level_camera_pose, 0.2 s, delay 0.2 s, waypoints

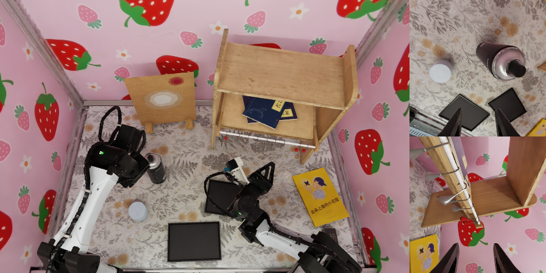R 206 831 329, 61 -2 79, 16 -98 -14, 44. L -216 846 317, 6 98 20, 67 -19 71, 40. Camera 1085, 0 88 47, 100 0 0
R552708332561498579516402486044 L446711329506598520567481571040

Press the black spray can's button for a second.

R556707330562499578513401489044 L446712329505598519568482571040
